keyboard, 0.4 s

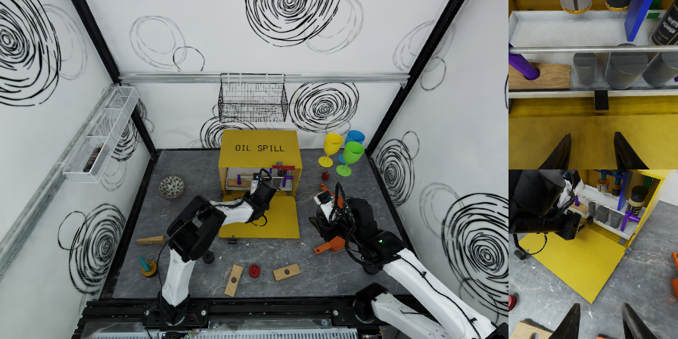R 221 707 376, -45 62 65, 82 0 57, 42. L 21 845 547, 1 68 74, 100 0 -2, 41. Camera 901, 1 77 64, 100 -1 0

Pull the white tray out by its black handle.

L> d3 f2 w3 x1
